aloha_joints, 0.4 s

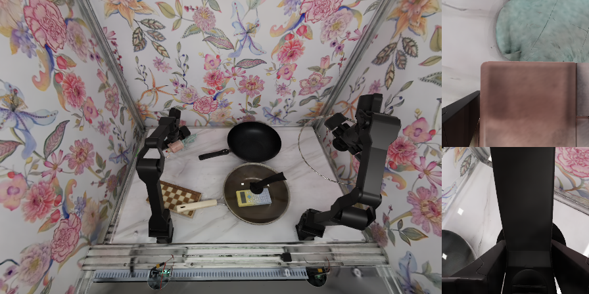R joints -19 74 106 -88 7 40, 235 -407 350, 49 -29 -82, -80 -53 -29, 28. L joints -3 114 93 -49 -14 -38, 457 322 100, 33 23 -92, 60 -80 2, 67. Camera -225 61 880, 64 -1 -77, -1 -100 -1
[-0.054, 1.993, 1.624, -0.862, -0.247, -0.666, 0.78, -0.329, 1.286, 1.842, -1.535, 0.116, 0.693, 0.33]

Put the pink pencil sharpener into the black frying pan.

[-0.204, 2.054, 1.753, -0.806, -0.212, -0.559, 0.71, -0.329, 1.286, 1.842, -1.535, 0.116, 0.693, 0.00]
